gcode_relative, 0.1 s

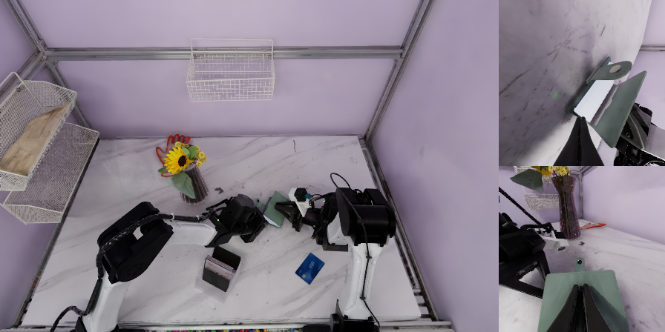R 381 -169 55, 44 88 -14, 89 -45 -4, 5. L 339 -120 23, 41 -62 -67, 42 -52 74, 0. Camera -115 -65 882, 63 -1 -78, -2 -100 0

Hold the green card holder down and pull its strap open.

T1 G91 G1 X0.0 Y0.0 Z0.0 A0.0 B0.0 C0.0 S2.4
T2 G91 G1 X0.0 Y-0.4 Z-2.2 A0.0 B0.1 C0.0 S0.5
